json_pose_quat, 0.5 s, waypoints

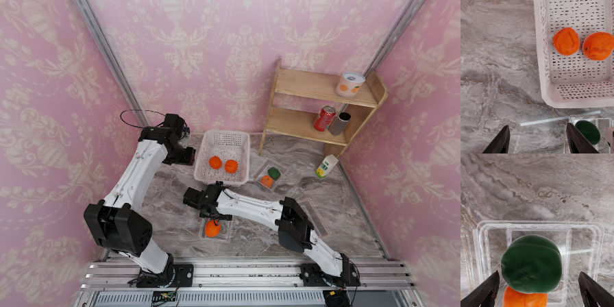R 217 118 68, 25 -6 -97, -12 -99 3, 85. L 376 252 230, 36 -6 -93, -14 -99 1, 60. Camera -53 66 798, 63 0 -77, 0 -100 0
{"right": {"position": [0.217, 0.118, 0.068], "rotation": [0.021, 0.990, -0.060, 0.126], "gripper": 0.085}, "left": {"position": [0.376, 0.252, 0.230], "rotation": [0.018, 0.980, -0.070, 0.183], "gripper": 0.060}}

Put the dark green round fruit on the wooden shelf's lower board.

{"right": {"position": [0.221, 0.114, 0.025], "rotation": [0.018, 0.990, -0.061, 0.127]}, "left": {"position": [0.376, 0.252, 0.231]}}
